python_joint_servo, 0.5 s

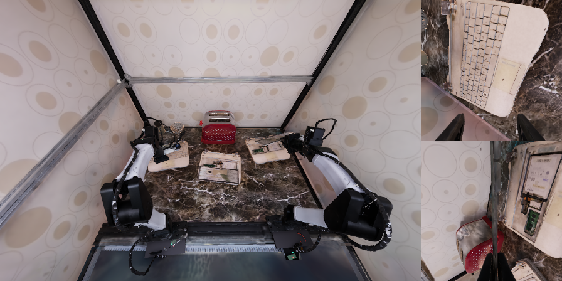R joints -17 75 57 -20 -19 71, 385 -360 220, 81 12 -58, -56 -15 -81, 4. L joints 5 91 72 -49 -1 79, 365 347 156, 39 4 -92, -87 -31 -38, 60. Camera -74 93 799, 64 -4 -77, -6 -100 0
right.servo_j([-0.294, 1.302, 0.987, -0.342, -0.340, 1.232])
right.gripper.move(0.004)
left.servo_j([0.095, 1.580, 1.260, -0.851, -0.010, 1.371])
left.gripper.move(0.060)

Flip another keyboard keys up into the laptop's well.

right.servo_j([-0.268, 1.337, 1.039, -0.430, -0.286, 0.210])
right.gripper.move(0.000)
